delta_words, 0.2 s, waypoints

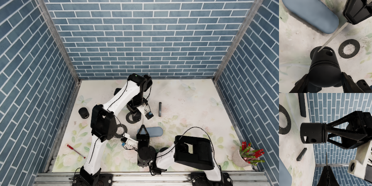R 17 742 368, 1 0 100, -2 -100 0, 2. L -17 731 463, -4 100 -5, -76 -6 -64, 56. Camera 889, 0 77 64, 100 0 0

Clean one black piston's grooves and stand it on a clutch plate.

R left 2 away 12 tipaway 0 close 2 L right 6 up 4 away 7 tipaway 2 cw 10 tipright 2 close 41
